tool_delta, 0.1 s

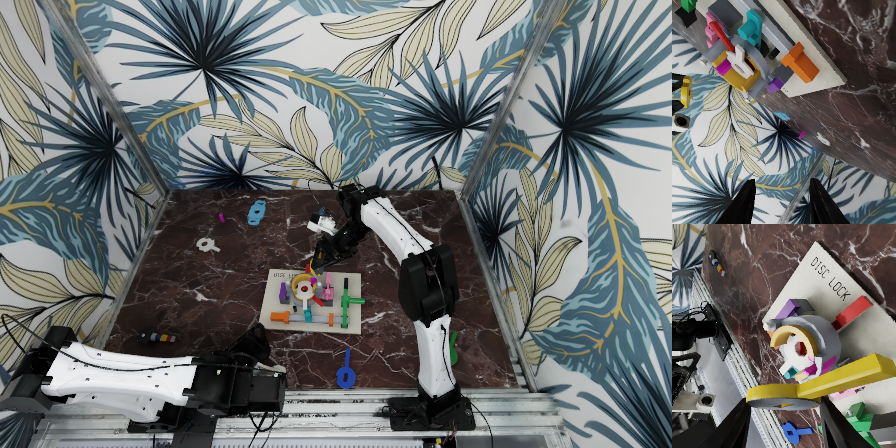R -31 729 438, -62 73 -29, 54 67 52, 51. L -181 729 256, 3 55 84, -72 59 -37, 38. Camera 890, 1 79 62, 100 -1 0

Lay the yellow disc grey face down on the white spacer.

R511447507516505498488 L494485499508490514501
